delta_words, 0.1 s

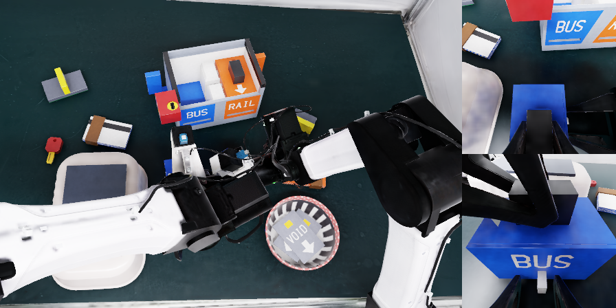R 19 698 262, -90 37 -21, -23 1 97, 33. L -25 632 252, -16 73 67, 98 1 22, 22. Camera 714, 8 90 44, 100 -9 0

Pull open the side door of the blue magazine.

R left 1 down 1 away 5 tipaway 1 tipright 1 close 5 L right 0 close 22
